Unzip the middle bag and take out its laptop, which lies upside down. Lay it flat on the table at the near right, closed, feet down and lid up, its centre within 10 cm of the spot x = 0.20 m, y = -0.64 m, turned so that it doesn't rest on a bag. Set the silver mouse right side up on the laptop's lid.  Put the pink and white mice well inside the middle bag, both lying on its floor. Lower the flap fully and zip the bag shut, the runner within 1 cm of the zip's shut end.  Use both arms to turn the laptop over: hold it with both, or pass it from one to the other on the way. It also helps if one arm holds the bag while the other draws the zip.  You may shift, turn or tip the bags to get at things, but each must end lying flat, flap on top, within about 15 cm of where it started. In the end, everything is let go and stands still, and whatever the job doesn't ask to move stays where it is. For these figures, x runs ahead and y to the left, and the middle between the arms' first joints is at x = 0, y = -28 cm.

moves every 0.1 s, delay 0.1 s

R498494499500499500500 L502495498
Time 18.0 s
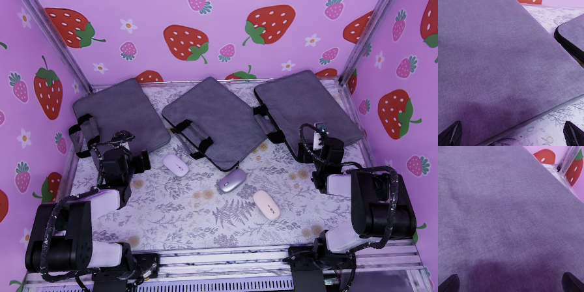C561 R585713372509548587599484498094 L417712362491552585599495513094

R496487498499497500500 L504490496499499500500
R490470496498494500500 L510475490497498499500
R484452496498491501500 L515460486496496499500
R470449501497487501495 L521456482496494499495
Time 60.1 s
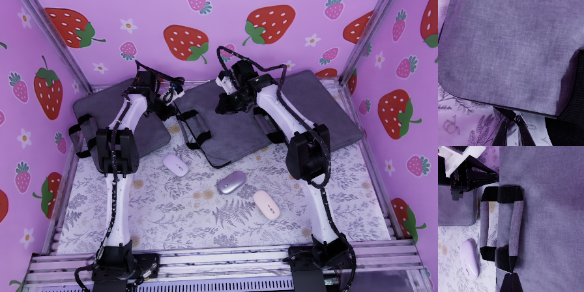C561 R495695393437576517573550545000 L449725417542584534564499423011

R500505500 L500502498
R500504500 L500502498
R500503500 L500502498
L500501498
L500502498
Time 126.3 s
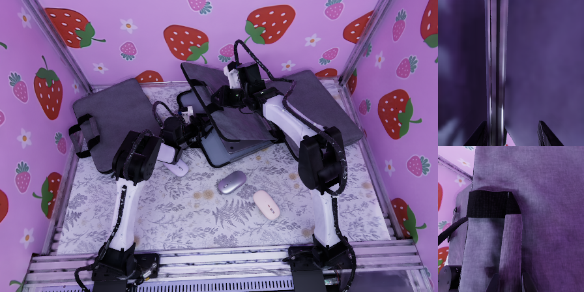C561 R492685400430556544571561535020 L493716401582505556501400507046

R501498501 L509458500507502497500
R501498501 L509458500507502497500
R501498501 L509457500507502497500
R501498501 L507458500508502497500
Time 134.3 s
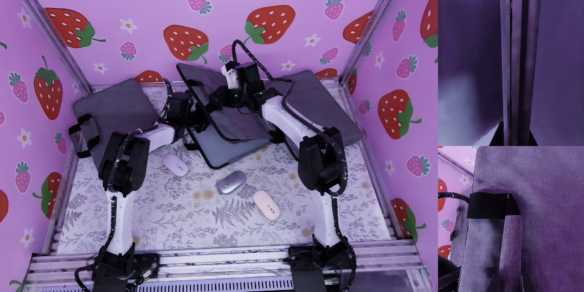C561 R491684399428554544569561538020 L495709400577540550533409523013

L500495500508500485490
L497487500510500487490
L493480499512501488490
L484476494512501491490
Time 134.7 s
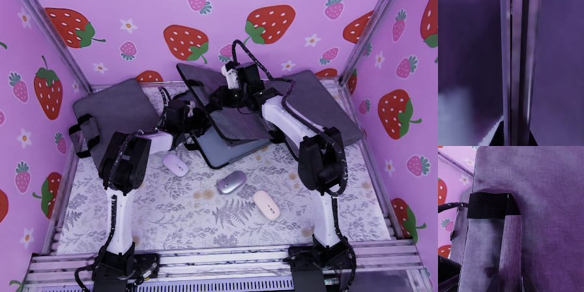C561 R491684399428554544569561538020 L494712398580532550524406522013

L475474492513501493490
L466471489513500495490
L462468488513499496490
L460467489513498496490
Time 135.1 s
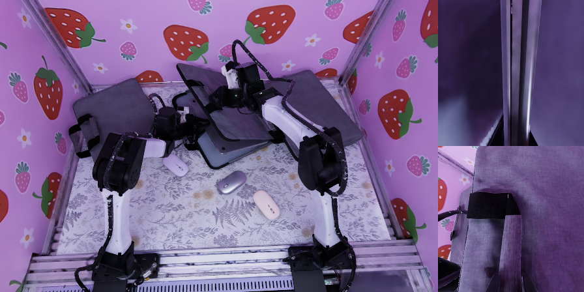C561 R491684399428554544569561538020 L487713392583528548520404522013

L459466492514498496490
L458467492514497497490
L457468492513497498490
L454464491514497498490
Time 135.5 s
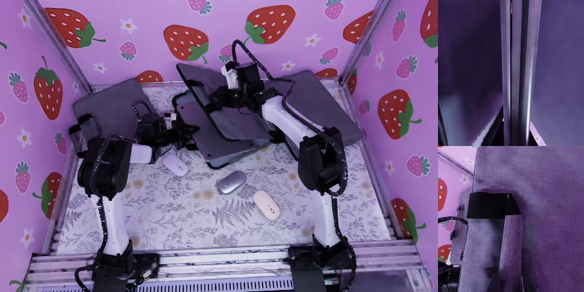C561 R491684399428554544569561538020 L475712385584527547517404524013

L452460490515497498490
L449456489516498499490
L449452488518498500490
L449448487520499500490
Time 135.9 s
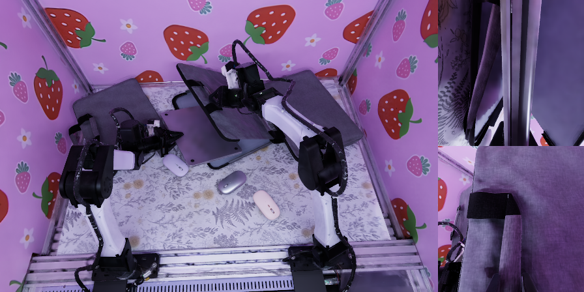C561 R491684399428554543569561538020 L460710377583527549513405530013

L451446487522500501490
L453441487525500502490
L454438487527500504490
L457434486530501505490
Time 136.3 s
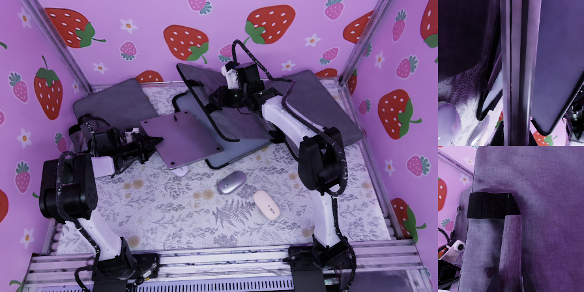C561 R491684399428554543569561538020 L443706370580528553507408538013

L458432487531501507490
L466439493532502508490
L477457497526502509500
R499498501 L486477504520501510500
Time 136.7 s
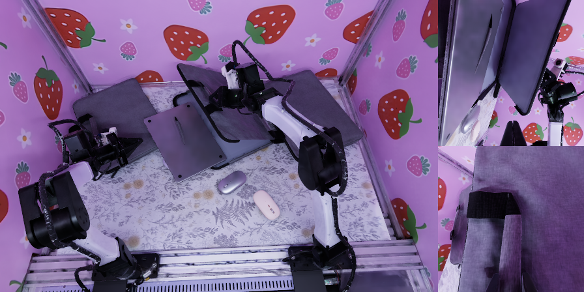C561 R491684399428555543570561538020 L430692363579519558502404529000

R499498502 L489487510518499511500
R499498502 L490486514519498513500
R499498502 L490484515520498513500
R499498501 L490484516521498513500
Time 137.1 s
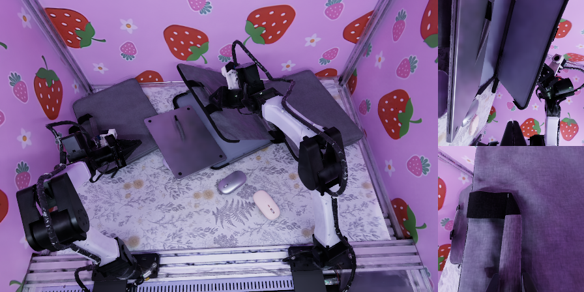C561 R491684399428555543570561538020 L430692361581519556501405531000

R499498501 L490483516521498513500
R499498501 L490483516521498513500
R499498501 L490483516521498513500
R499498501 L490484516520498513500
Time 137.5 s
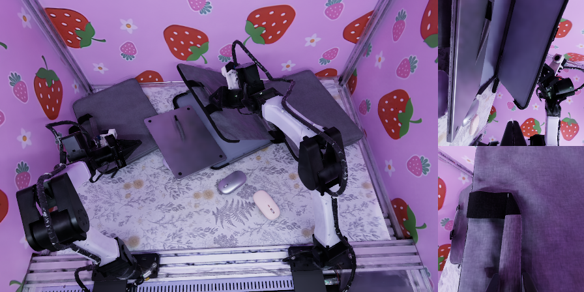C561 R491684399428555543570561538020 L430692361580519556502405530000

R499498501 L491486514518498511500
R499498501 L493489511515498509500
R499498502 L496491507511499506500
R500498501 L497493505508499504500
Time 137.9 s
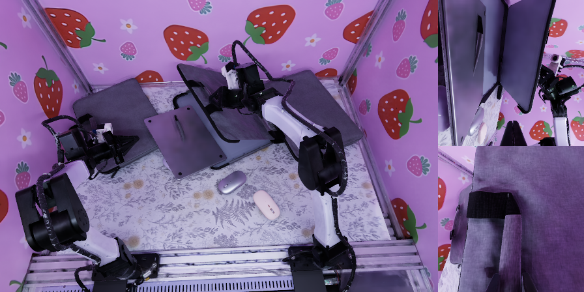C561 R491684399428555543570561538020 L428690364578519559509402519000

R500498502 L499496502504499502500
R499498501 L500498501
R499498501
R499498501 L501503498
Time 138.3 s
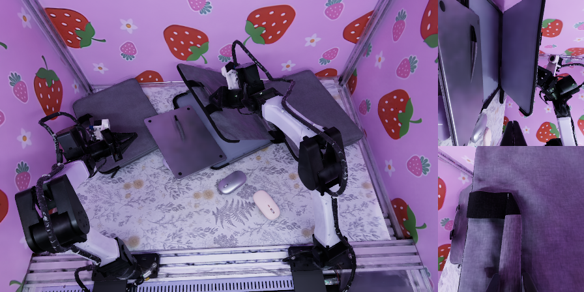C561 R491684399428555543570561538020 L427688365577518561513402512000

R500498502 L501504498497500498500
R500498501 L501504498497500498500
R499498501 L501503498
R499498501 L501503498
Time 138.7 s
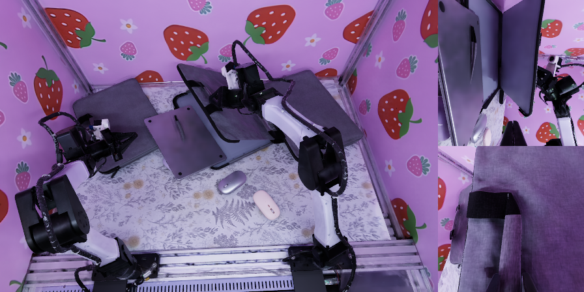C561 R491684399428555543570561538020 L427688365577518561513402513000

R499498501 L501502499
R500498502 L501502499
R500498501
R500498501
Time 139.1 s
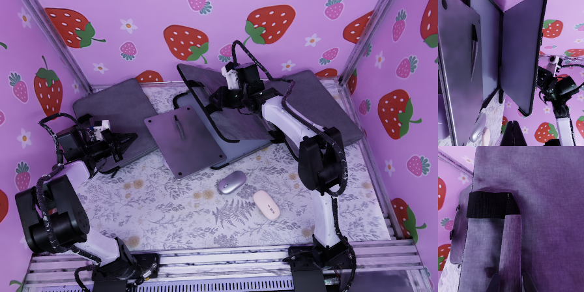C561 R491684399428555543570561538020 L427688365577518561512402514000

R499498501
R499498501
R499498501 L502510500498501502514
R500498501 L505519500496501504511
R500498501 L511532500495502508533
R500498501 L515542501494502511524
L517547502493502510524
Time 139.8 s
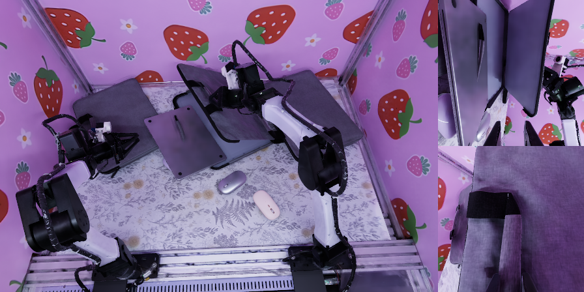C561 R491684399428555543570561538020 L428692365577522560515402516028

R499498501 L515548502493501509511
L511549503494500507508
L509546505496500507500
R500498501 L507538506499500506500
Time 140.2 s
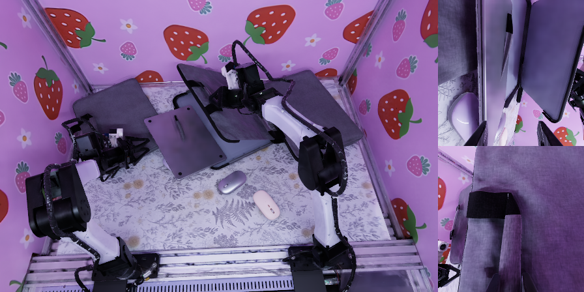C561 R491684399428555543570561538020 L434705365576532556522405524046

L505529507500500506500
L504515505502500504500
L503504503503501502500
L502501501503501501500
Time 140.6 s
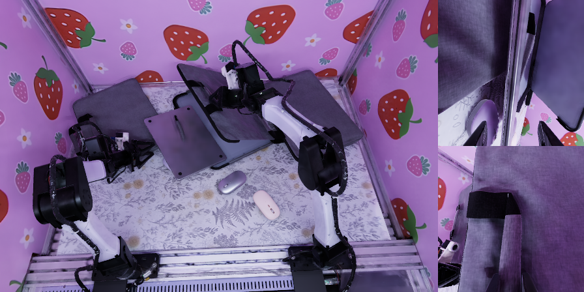C561 R491684399428555543570561538020 L435713366575535556525407525047

L502502501
L502503500
L502502500
L502503500
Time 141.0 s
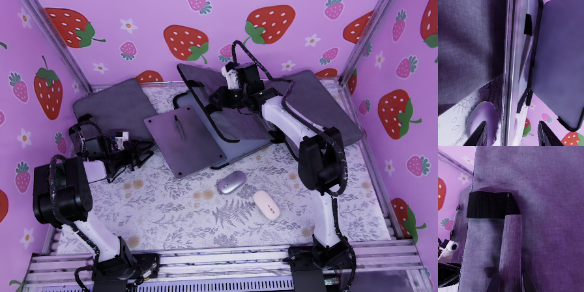C561 R491684399428555543570561538020 L435712366575534556525406523047

L502503499
L502503499
L502503499
L502503499
L501503499
hold
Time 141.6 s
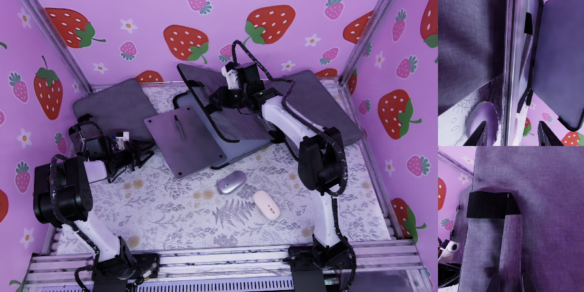C561 R491684399428555543570561538020 L436713366575534556526406523047

hold
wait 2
L503503504499500501500
L506506508499499501500
L511507511
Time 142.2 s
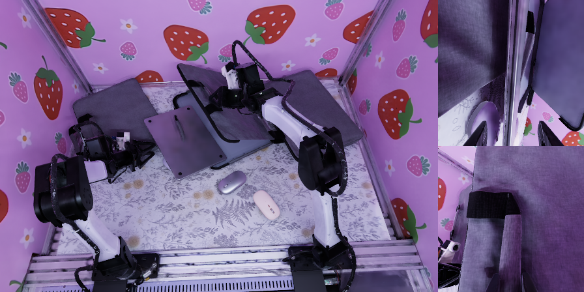C561 R491684399428555543570561538020 L436714366576535555526406523047

L512504515
L512501517501497501500
L512499518502496500500
L512498519502496500500
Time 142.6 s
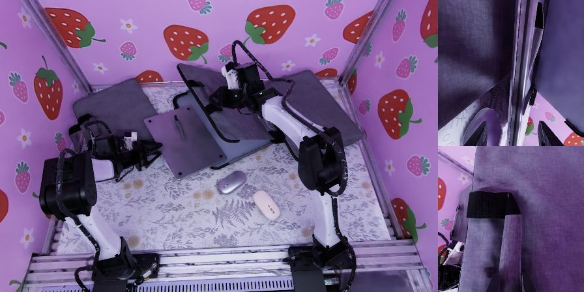C561 R491684399428555543570561538020 L442717368576536554527407524047

L512497519502496499500
L507496516502496500500
L506495516502496499500
L505494516502496500500
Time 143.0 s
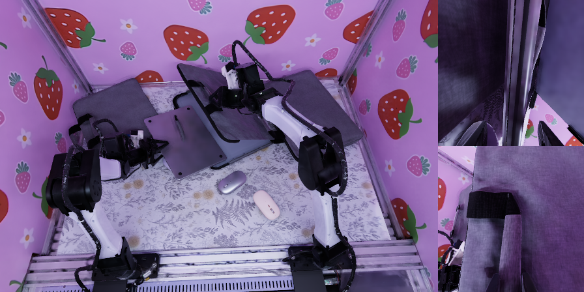C561 R491684399428555543570561538020 L446718370576535554527406523047

L506495515502497499500
L503494514502497500500
L501492512502498499500
L500490511503499499500
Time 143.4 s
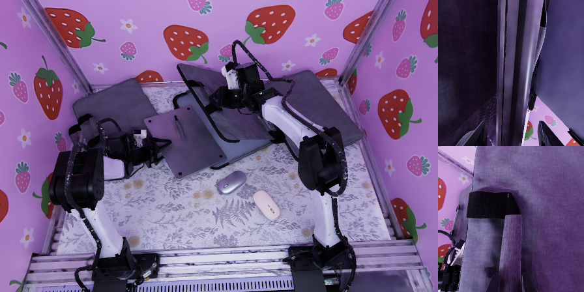C561 R491684399428555543570561538020 L449719372576535555526406523047

L500490509503499498500
L500491507502500498500
L499491506502500497490
L499492505502500496490
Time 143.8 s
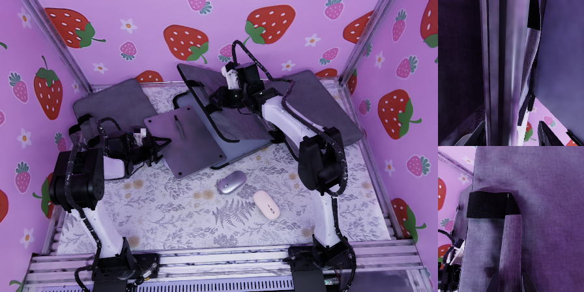C561 R491684399428555543570561537020 L449718372576534555525406522045

L499492505502500496486
L499492504503500496491
L498492503502500497487
L499490503503500497491
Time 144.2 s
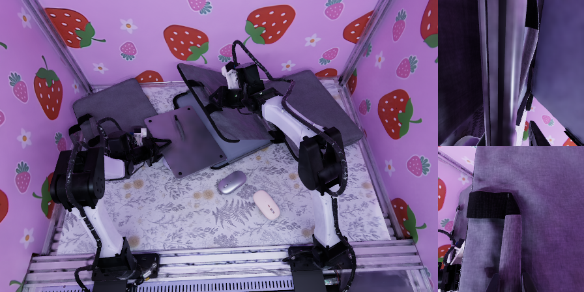C561 R491684399429555543570561537020 L449718373577532555524405521028

L498489503503500497487
L498488504504499497491
L497488505504499498490
L497489505503499498492
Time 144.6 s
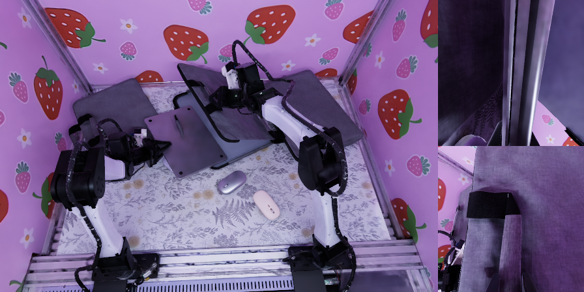C561 R491684399429555543570561537020 L449718372577531555524405520016

L497490505502499498484
L496493504500498498486
L496494504499498498486
L496494504499498498486
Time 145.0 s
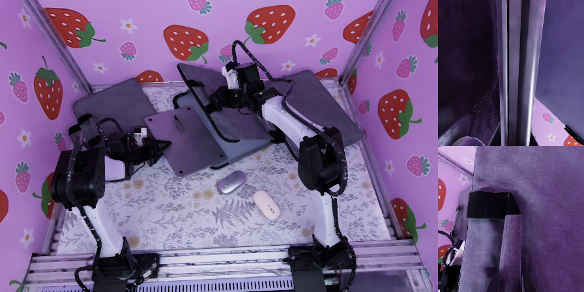C561 R491684399429555543570561537020 L450717373578529555524404517014

L496494504499498498490
L497495503
L498495503
L499496502
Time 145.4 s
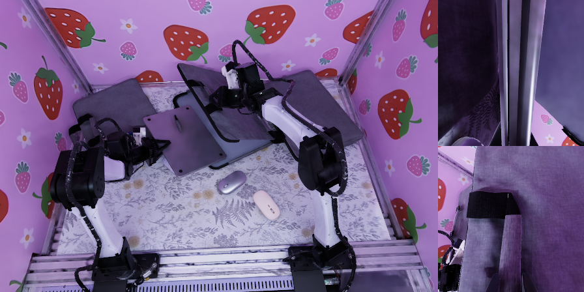C561 R491684399429555543570561537020 L449716373577529556523404518014

L500496502
L500497501
L499497501
L500497501
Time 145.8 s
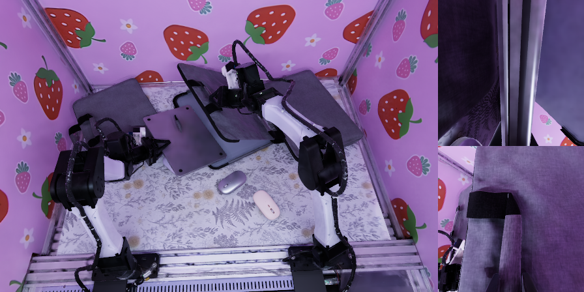C561 R491684399429555543570561537020 L449716373578528556522404518014

L500498501
L500498501
hold
hold
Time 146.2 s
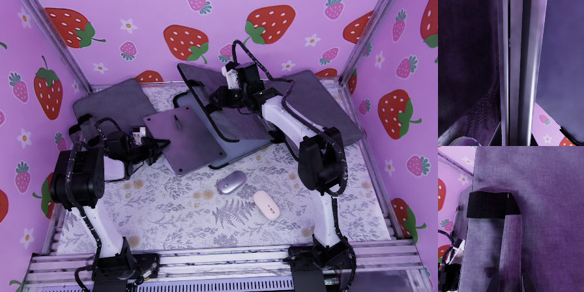C561 R491684399429555543570561537020 L449716373578528556521404519014

hold
hold
hold
L500490500502501499490
L500481499504501497490
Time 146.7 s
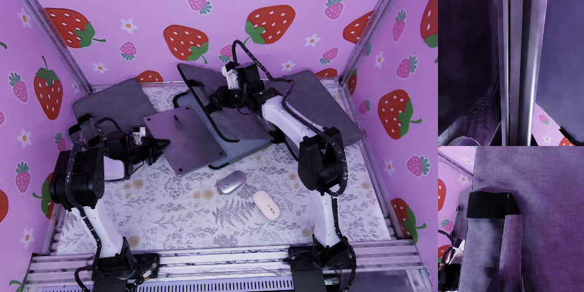C561 R491684399429555544570561537020 L449715373578528556521404519014

L499475498504501496490
L499473497505502495490
L498471496506503495490
L498469494507503495490
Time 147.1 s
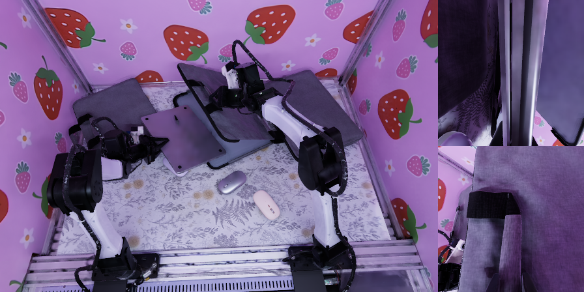C561 R491684399429555544570561537020 L448712373577528558517404523013

L496461491510505497490
L494454488513506498490
L491448486515507498490
L490444485517508498490
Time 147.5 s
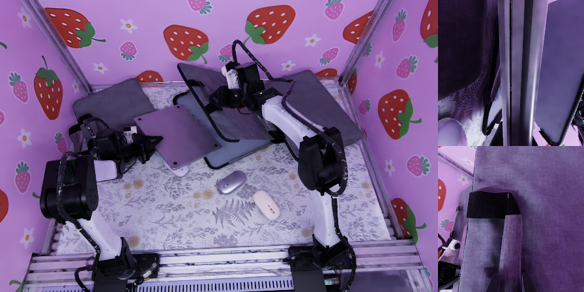C561 R491684399429555544570561537020 L443707372574528561513405528013

L488445481518510498490
L487447478517511499490
L484450475516512500490
L482452475516512501490
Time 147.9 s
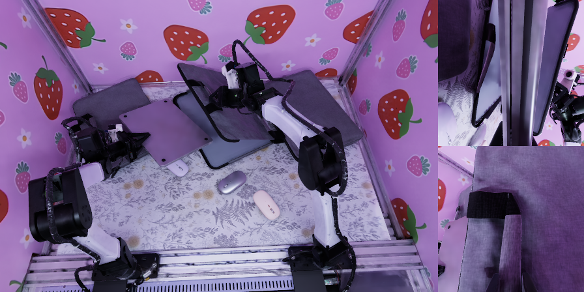C561 R491684399429555544570561537020 L434696369572526565510404527013

L487455479517513501490
L493457483518513501490
L503466489517513501490
L509474493515513500490
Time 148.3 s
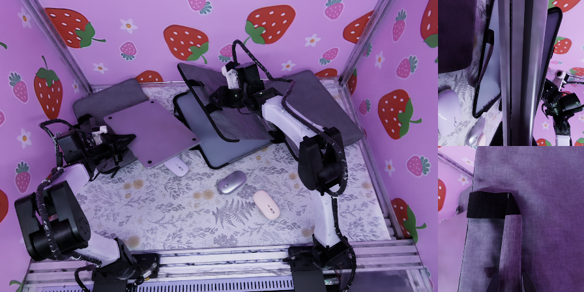C561 R491684399429555544570561537020 L425691364570527567510405528013

L512475496516513500490
L512474498517513500490
L511472499518513500490
L511472499518513500490
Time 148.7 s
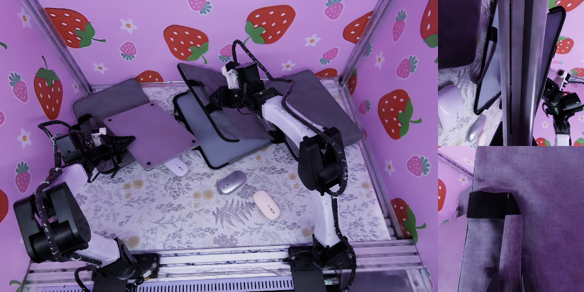C561 R491684399429555544570561537020 L425691363570528566509405531013

L511471500518513500490
L511471500519513500490
L511473499517512500490
L511479497514511499490
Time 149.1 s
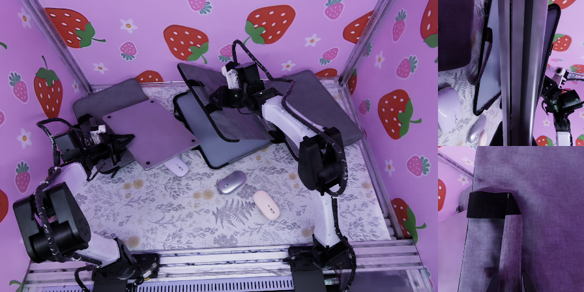C561 R491684399429555544570561537020 L425689364571526565512404525013

L509485496510509498490
L507489496507507498490
L505493497504505498490
L503497498501503498490
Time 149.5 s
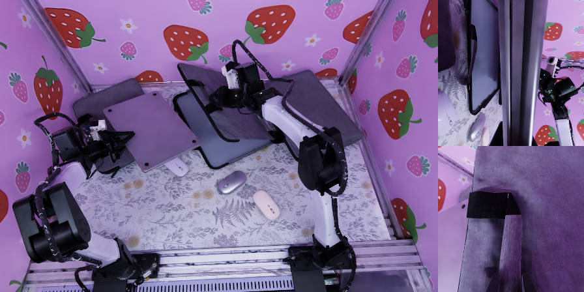C561 R491684399429555544570561537020 L427684363576519562513402513013

hold
L500502500
L500503500
L500504500
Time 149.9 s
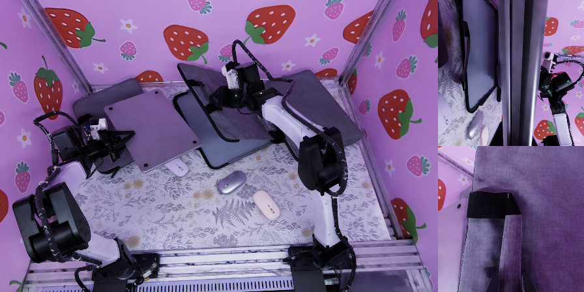C561 R491684399429555544570561537020 L427683363577517561513401512013

L500504500
L500504500
L499504500
L499504500
L500503500
L499503500
L499503500
L499502501
L499502501
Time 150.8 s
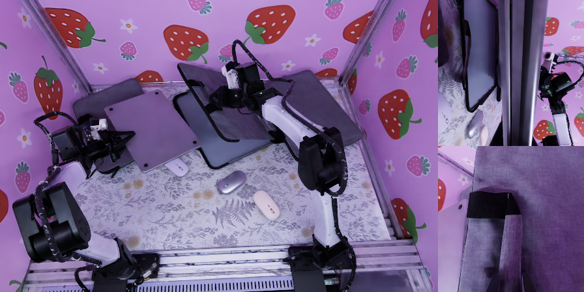C561 R491684399429555544570561537020 L427684363577517561512402513013

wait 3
R497505499501500498490
R495510497502500495490
R489523495506500489490
R484535492509500483490
R481549490511500478490 L500496500501499500490
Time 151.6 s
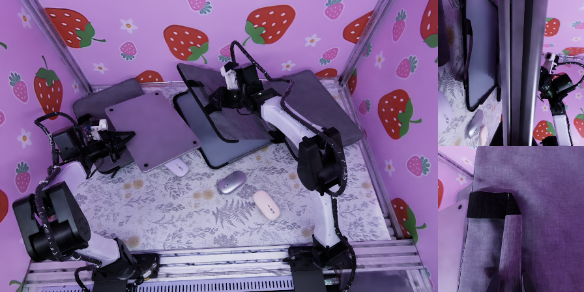C561 R490685399431556545572557539020 L427684363577518561512402514013

R482557490512501475490 L500493500502499499490
R487564494512503474490 L500485500504500497490
R493567496512504473490 L500477500506500496490
R499562499511504474490 L501471498508500494490
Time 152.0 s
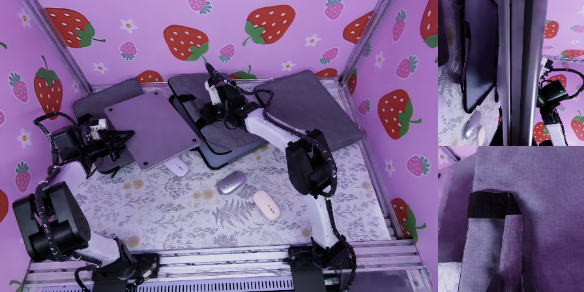C561 R481698394441563550580536548020 L427683364577517562509402515013

R504555502510504476490 L503467496509501493490
R509547504509505479490 L505467493509503494490
R511542504509505481490 L506468491510503495490
R511536503507505484490 L506474491509503497490
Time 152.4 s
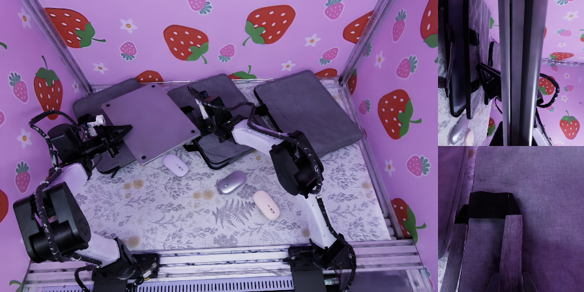C561 R479711393453567557584515552020 L426677365577510563502401513013

R511532502506504487490 L505482491508502499490
R510525501503504490490 L504488493506501500490
R510520501502504493490 L502492494505500501490
R510516501500505495490 L502495495504499502490
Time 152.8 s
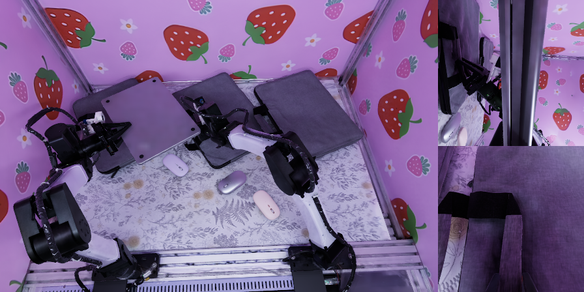C561 R479717393459568561585504552020 L427673365579505561499400509013

R510515501500504496490 L501496495504498502490
R510515500500504496490 L501496496504498502490
R510515500500504496514 L500497498503498502490
R509514500499504496500 L499498501502498501490
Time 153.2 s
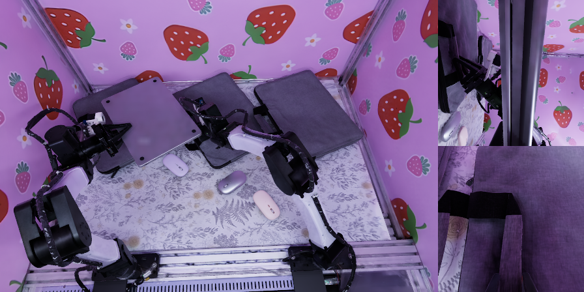C561 R480718393460567562585502552020 L428672363579503561500400506013

R508511500499504497500 L498500502
R506512496496502497488 L498501503
R504513493495501498488 L498502503
R504513493495501498492 L498502502
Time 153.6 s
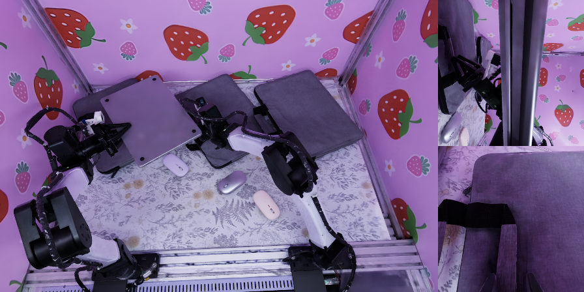C561 R480717395462565566587500550024 L428671363579503561501400504013

R504512493495500498500 L499502502
R504511494495500498500 L499502501
R504510494496500498500
R503510493496500498517
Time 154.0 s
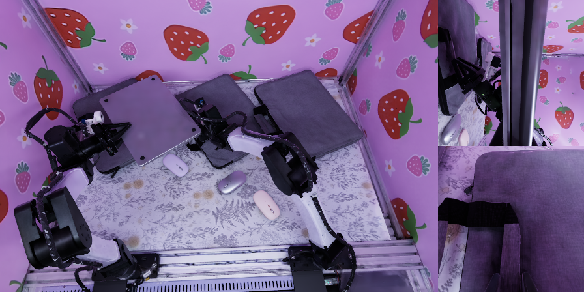C561 R480718395462565566587500550020 L428671363578503562501400505013

R503510494496500498517
R501505497497500499510
R500502498
R500502498
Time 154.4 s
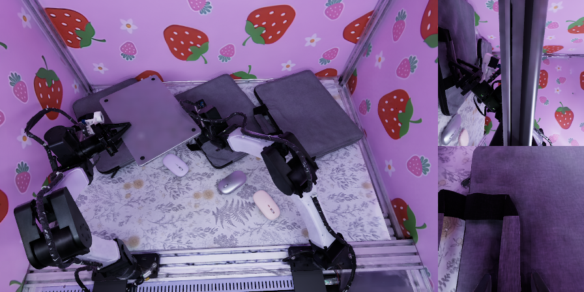C561 R481720394464568564587500549037 L428672363578503562501400505013

R500502498
R500494499
R500485499
R500470499
R499454500
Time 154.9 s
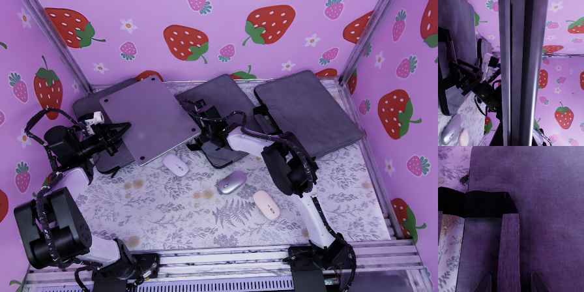C561 R482720393465570562587500549037 L428672363578503562501400505013

R497448501502499502500
R495442504505499504500
R493442507508499506500
R491443510510499508500
